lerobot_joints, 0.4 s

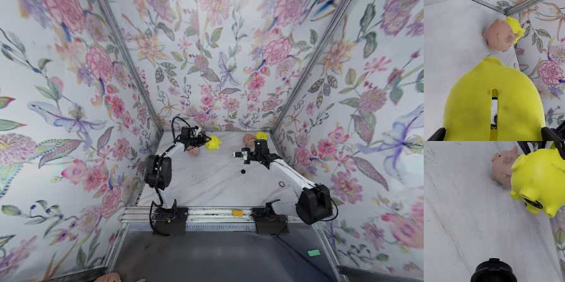R joints 16 76 54 -21 -37 -68, 312 -107 211, 39 74 -54, 85 -6 53, 1. L joints -12 104 75 -7 48 -35, 440 89 213, 38 -83 -40, -26 -51 82, 74. Camera -133 55 885, 65 0 -76, 0 -100 0
{"right_j1.pos": 15.9, "right_j2.pos": 75.7, "right_j3.pos": 53.7, "right_j4.pos": -21.2, "right_j5.pos": -37.2, "right_j6.pos": -68.0, "right_grip.pos": 1, "left_j1.pos": -12.0, "left_j2.pos": 103.5, "left_j3.pos": 74.5, "left_j4.pos": -7.5, "left_j5.pos": 47.9, "left_j6.pos": -35.0, "left_grip.pos": 80}

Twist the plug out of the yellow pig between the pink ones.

{"right_j1.pos": 20.6, "right_j2.pos": 78.2, "right_j3.pos": 56.7, "right_j4.pos": -41.7, "right_j5.pos": -17.9, "right_j6.pos": -67.6, "right_grip.pos": 0, "left_j1.pos": -17.8, "left_j2.pos": 103.2, "left_j3.pos": 75.2, "left_j4.pos": -16.2, "left_j5.pos": 30.5, "left_j6.pos": -16.8, "left_grip.pos": 38}
